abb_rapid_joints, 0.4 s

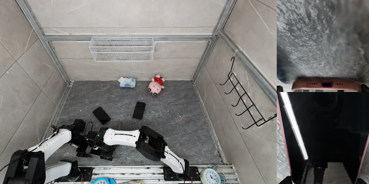R joints 75 129 102 -65 0 -5, 117 106 25, -1 -2 -100, 98 -20 -1, 71. L joints -6 70 29 -52 22 -84, 136 228 19, -10 -37 -92, 98 -19 -3, 91. Camera -117 -57 888, 64 -1 -77, -1 -100 0
T_ROB_R: MoveAbsJ [74.5,128.9,102.0,-64.7,-0.1,-4.7], vmax, fine, tool0;
T_ROB_R: g_MoveTo 71.0;
T_ROB_L: MoveAbsJ [-5.9,70.0,29.3,-52.4,22.2,-84.4], vmax, fine, tool0;
T_ROB_L: g_MoveTo 90.9;

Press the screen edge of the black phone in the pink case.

T_ROB_R: g_MoveTo 65.8;
T_ROB_L: MoveAbsJ [-6.4,70.3,29.1,-50.6,22.8,-84.9], vmax, fine, tool0;
T_ROB_L: g_MoveTo 91.4;
